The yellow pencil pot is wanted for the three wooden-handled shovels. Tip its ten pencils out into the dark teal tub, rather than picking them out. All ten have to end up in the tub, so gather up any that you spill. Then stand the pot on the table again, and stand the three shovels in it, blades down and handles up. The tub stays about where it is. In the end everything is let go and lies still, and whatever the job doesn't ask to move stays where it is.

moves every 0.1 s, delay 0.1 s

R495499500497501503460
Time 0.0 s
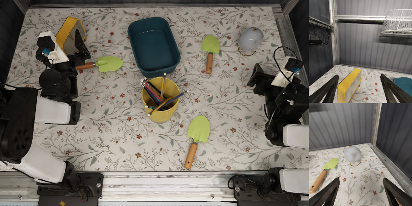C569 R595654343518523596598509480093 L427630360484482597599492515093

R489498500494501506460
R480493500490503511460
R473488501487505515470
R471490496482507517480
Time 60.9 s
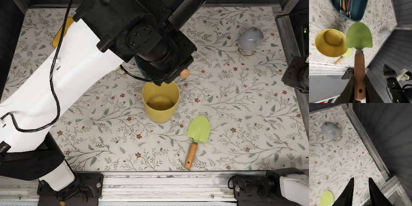C569 R596625318539583541585485449033 L513606313543588520569454556023

L482490473486492493490
L484491475488493493490
L486490479490494493490
L487490481492495494490
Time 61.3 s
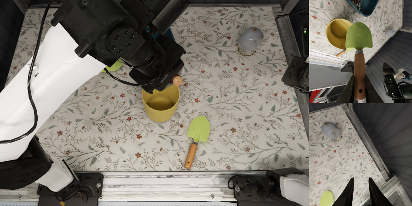C569 R596625318539583541585485449033 L509605307545588512563459566023

L490489485494496494490
L491490485494497495490
L490493485494497495490
L489494485494497495490
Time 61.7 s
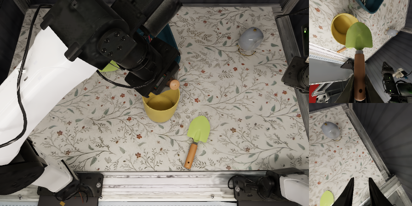C569 R596625318539583541585485449033 L508605304547588508559461570023

L489493485494496495490
L492490488496497495490
L495489490498498495490
L496490492499499496490
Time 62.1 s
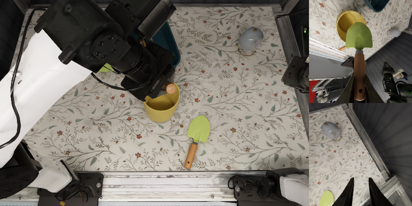C569 R596625318539583541585485449033 L506606302548587505557464574023

L495491492499499496490
L495491493499499496490
L495491493499499497490
L496491494500499497490
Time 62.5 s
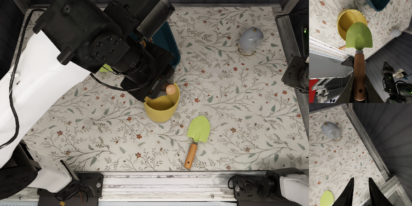C569 R596625318539583541585485449033 L506605301549587504556464574023

L498494496
L499498498
hold
L500503500
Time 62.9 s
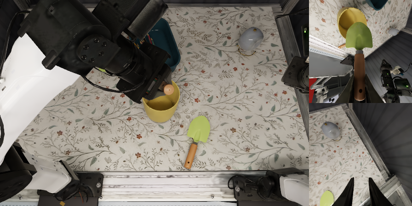C569 R596625318539583541585485449033 L505603300552586505555462575023

L500503500
hold
hold
hold
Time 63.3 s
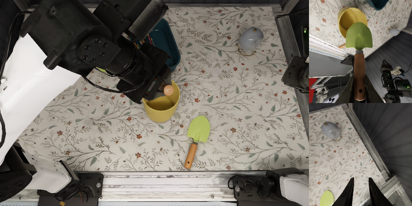C569 R596625318539583541585485449033 L505603300551586505555463575023

L503505501497499500490
L505510502494498500490
L510520505489496500490
L514529509485495500490
L517537512482494500490
L518540513481493499490
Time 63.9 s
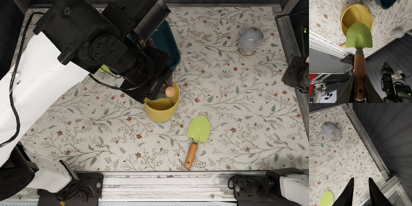C569 R596625318539583541585485449033 L506609301550586498552472580023

L518539512482493498490
L517534511485494498490
L514524508489495498490
L512521507491496498490
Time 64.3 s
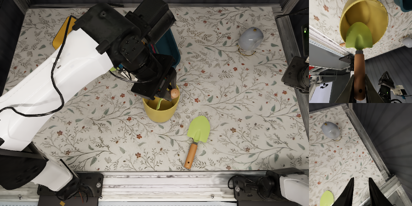C569 R596625318539583541585485449033 L509621304550585487546486588023

L509519505492497498490
L507520505493497499490
L507520505493498500490
L506517504494498500490
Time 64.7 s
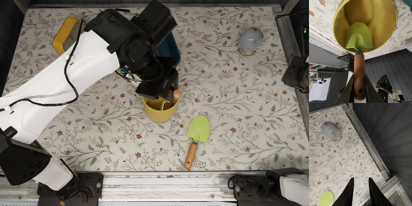C569 R596625318539583541585485449033 L511626305552584483543491590023

L505515504495498500490
L504514503495498500490
L504514503495498500490
L504515503495499500490
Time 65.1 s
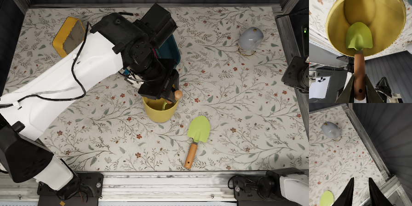C569 R596625318539583541585485449033 L512629306553583482542493590023

L503514502495499501490
L502511501496499501490
L502508501497499501490
L501506500497499501490
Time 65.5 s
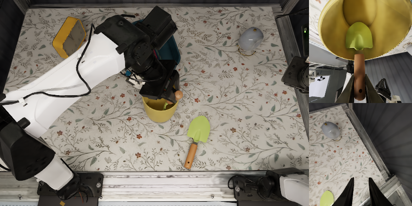C569 R596625318539583541585485449033 L513631307553583481541495591023

L501506500497500501490
L501506500497500501490
L501505500
L500503500
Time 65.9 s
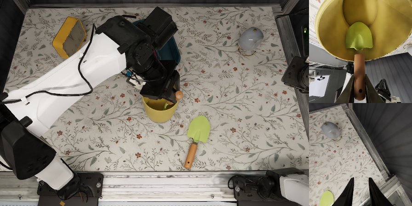C569 R596625318539583541585485449033 L513632307553582480541496591023

hold
hold
hold
hold
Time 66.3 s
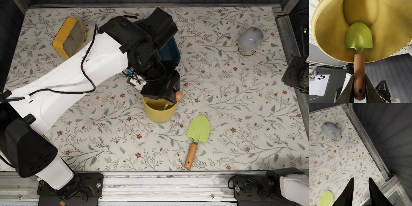C569 R596625318539583541585485449033 L513633307553582479541497591023

R490504495499500501514 L500499500500500499522
R480508490498499502514 L500499500500500499522
R470514483497499503508 L500499500501500500516
R466517477496499503500
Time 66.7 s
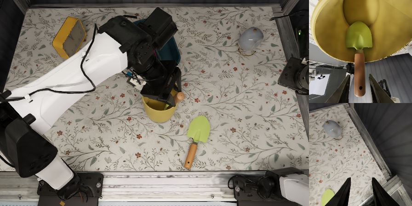C569 R592626317537583541586486451047 L513633307553582479541497591043

R466516474497501504500
R478510479498503503500
R479510478498503502500 L498495501
R476512477498503502500 L496491501
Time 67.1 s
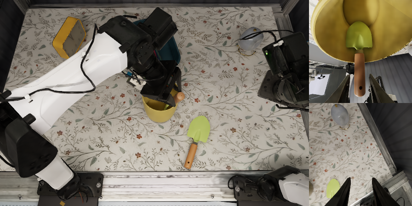C569 R581631311532586539588488454047 L513633307553582479541497591044

R469515473497501503500 L495487502
R479511479498502502500 L495488502
R481511478498504502500 L491484503
R477513477497503502500 L488480503
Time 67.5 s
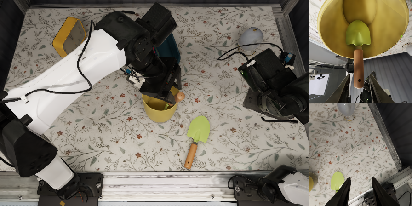C569 R572635306528588538589490457047 L513630308554582480540496591044

R470516472496501502500 L485475504
R480514478496502501500 L488482502
R480515477496503501500 L483490502499499504500
R477516476496503502500 L479495504500497506500
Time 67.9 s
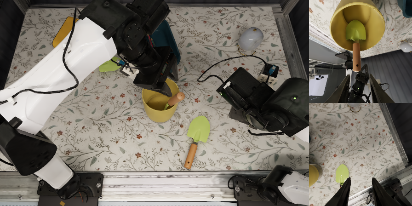C569 R562638300525589538591493458047 L510622310555582482539494592044

R470519471495501502500 L475494509502495507500
R479515476495502502500 L479495508503496506500
R480515476496503502500 L473499512504496507500
R478515475496503502500 L466505515505495509500
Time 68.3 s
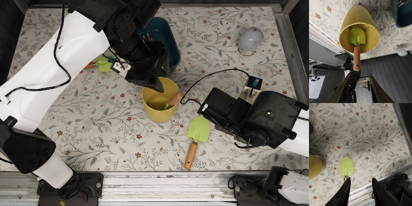C569 R553643294521591536592495460047 L504621312552584485535496594044

R471518470495501502500 L458507520506494510500
R479515476496502501500 L466506514506496508500
R480515477496503502500 L465507512506497509500
R479515475497503502500 L463508512506497509500
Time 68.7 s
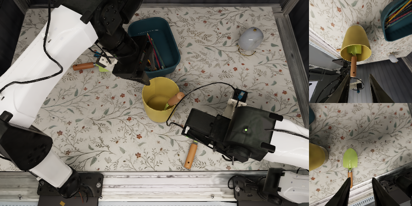C569 R545647287518592535592496462047 L495623319546588491528495596044

R473518471496501502500 L457510516506495510500
R479516476497502501500 L463509513505496508500
R480516476497503501500 L464509513506497508500
R479516475497502502500 L464509514506498509500
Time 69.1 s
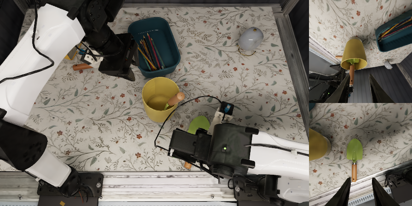C569 R536651280515593533593498463047 L484627324540592497522494597044

R474519471497501502500 L459510518507496509500
R479516476497501502500 L466507515506497508500
R486515483498502501500 L466508514506497508500
R491512488498503501500 L467507514507498508500
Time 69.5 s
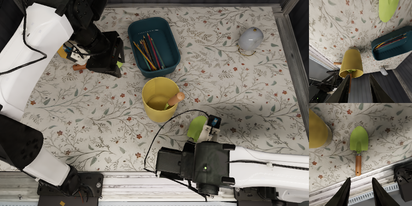C569 R529656272512594531593500464047 L473630329534594501517492598044

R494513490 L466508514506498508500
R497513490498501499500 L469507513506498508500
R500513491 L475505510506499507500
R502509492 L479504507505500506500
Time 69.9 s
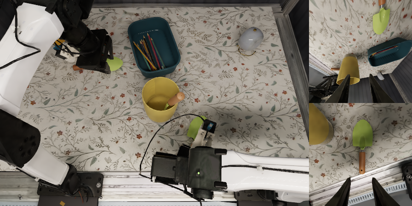C569 R525659271509595531592503462047 L465633334529596506513490599044

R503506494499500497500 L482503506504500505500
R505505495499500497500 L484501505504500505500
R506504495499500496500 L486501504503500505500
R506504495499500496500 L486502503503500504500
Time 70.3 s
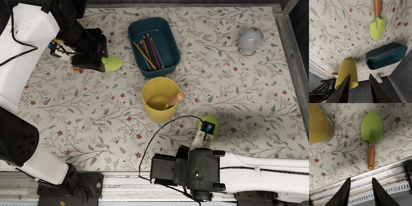C569 R525660270508595531592505462047 L461634336526596509512488598044

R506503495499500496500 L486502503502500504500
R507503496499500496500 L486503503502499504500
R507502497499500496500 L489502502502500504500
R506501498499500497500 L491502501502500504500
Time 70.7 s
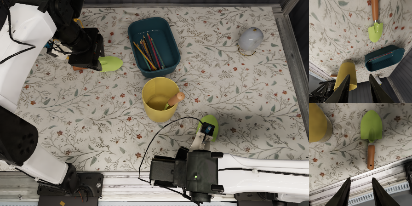C569 R525661269509595531592503462047 L458634337524596510511487599044

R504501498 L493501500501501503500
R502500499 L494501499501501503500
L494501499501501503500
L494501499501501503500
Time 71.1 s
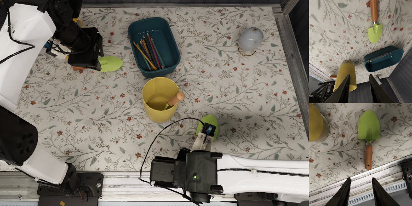C569 R526661269511595530592501462047 L457635337523597511511486598044

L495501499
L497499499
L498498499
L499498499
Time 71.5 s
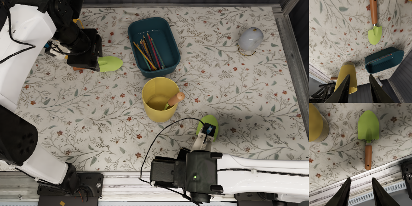C569 R526661269512595530592501462047 L456635337521597510512487598044

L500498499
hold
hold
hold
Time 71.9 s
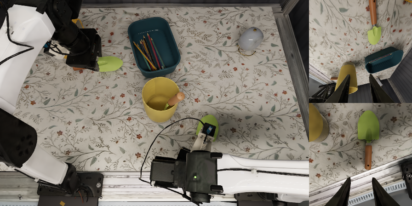C569 R526661269512595530592501462047 L456635337521597511512486598044

hold
R504502501
R508505502
R514512504
R515514506
R511517508501499504500
R505518509501499505500
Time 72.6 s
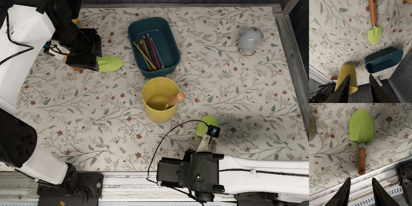C569 R533666269516594529592496462047 L456635337521597511512486598044

R498513507501498506500
R494511507501499506500
R492510507502499506500
R493510507502500505500
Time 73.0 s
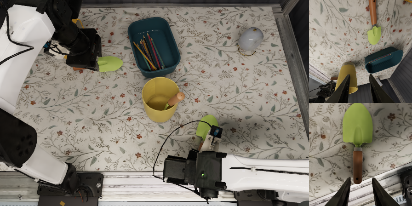C569 R535672270515595529593497463047 L456635337521597511512486598044

R495510507501500504500
R495508507501500503500
R496509507
R497509505
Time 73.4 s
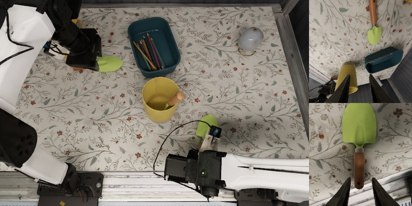C569 R534675271513595529593499463047 L456635337521597511512486598044

R498510505
R498508505
R497505505
R496502505
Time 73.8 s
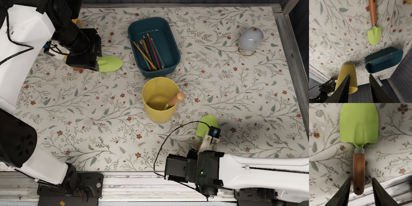C569 R535677271513595529593499463047 L456635337521597511512486598044

R497501505
R498501504
R498501504
R499500502
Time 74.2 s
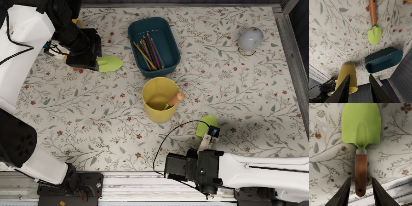C569 R534678271511595529593500463047 L456635337521597511512486598044

hold
hold
hold
R500500501501500500467
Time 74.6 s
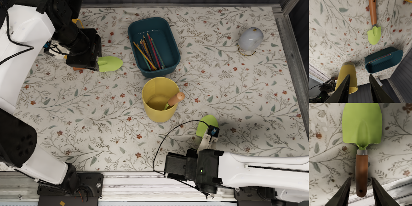C569 R534678272511595529593501463047 L456635337521597511512486598044

R500500501501500500467
R500500501501500500482
R501500501501500500492
R501500501501500500492
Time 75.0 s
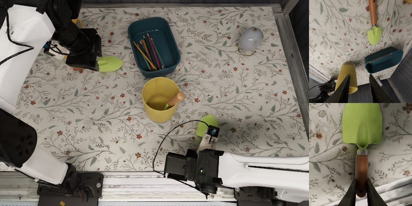C569 R534678272511595529593501463023 L456635337521597511512486598044

R501500501501500500492
R499493500498501503490
R498486500495503505490
R494472499490505510490
R489460496485507514490
R481450492482507518490
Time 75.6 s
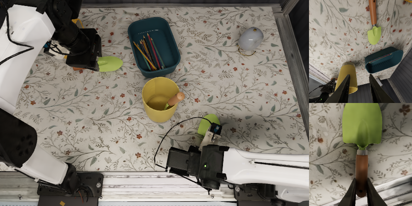C569 R534675273508596526591503458023 L456635337521597511512486598044

R477447489480507519490
R478448486478506518490
R479447484477506518490
R479444483477506519490
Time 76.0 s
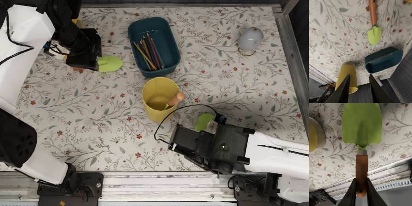C569 R527660274493599511585512448023 L456635337521597511512486598044

R478440483478506520490
R477437483478506520490
R477435483477507521490
R476434484477507521490
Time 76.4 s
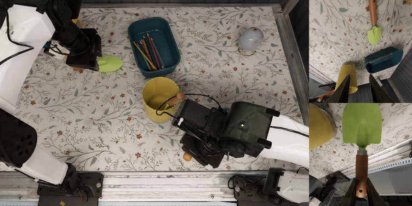C569 R521645273476597494578515440023 L456635337521597511512486598044

R476434484476507521490
R474433486477507521490
R473433488476507522490
R471433494477507522490
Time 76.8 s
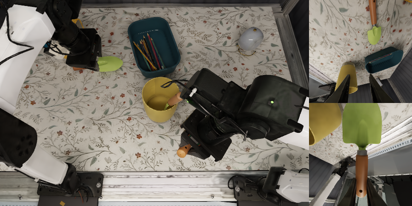C569 R515627272459589482569518430023 L456635337521597511512486598044

R469431499477507523490
R467431509478507524490
R466432517479507525490
R471443522482506522490
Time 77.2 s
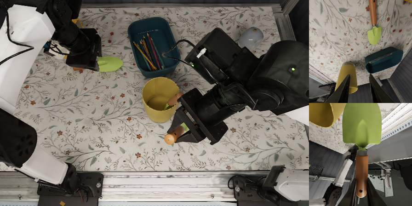C569 R506610277441576473557516420023 L456635337521597511512486598044

R475452524484504519490
R479459525486503517490
R485467514489500514490
R489474515490500513490
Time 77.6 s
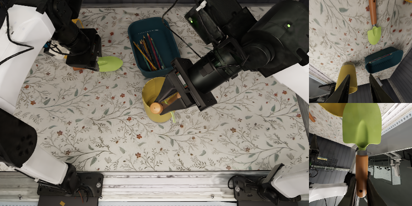C569 R500601289430565472547513413023 L456635337521597511512486598044

R493478514491500512490
R493478519492501512490
R493480519493501511490
R492480513494499511490
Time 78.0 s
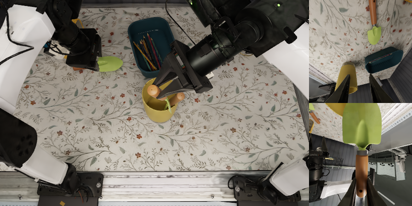C569 R498600298426561471542509410023 L456635337521597511512486598044

R494480508494498510490
R495481504495498510490
R496482502496498510490
R497482501497497510490
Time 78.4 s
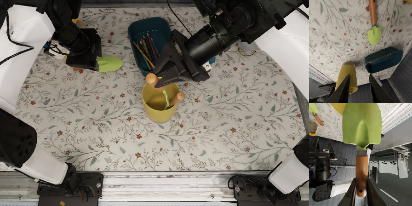C569 R498600303425559471540506408023 L456635337521597511512486598044

R496483502497497509490
R495484503497497509490
R495484502497497509490
R496483498497497509490
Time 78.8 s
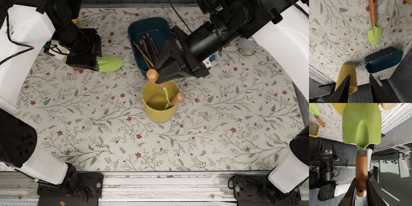C569 R498601306424559471538505408023 L456635337521597511512486598044

R496481496498497510490
R495480494499497510490
R495480494499496510490
R495480494499496510490
R495480494499497510490
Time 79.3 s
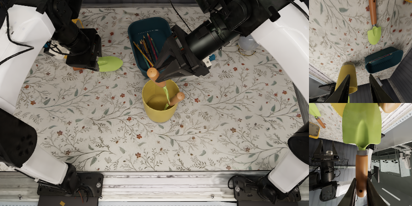C569 R498601307424558471538504408023 L456635337521597511512486598044

R496482494499497509490
R496485496499498507490
R498488497500498505490
R499491498501499504490
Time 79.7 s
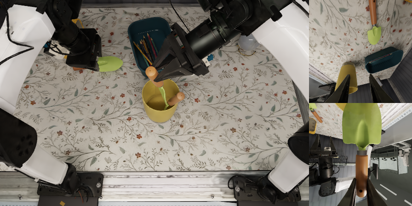C569 R497598306421553469540505408023 L456635337521597511512486598044

R499497499
hold
R501502499
R501502499
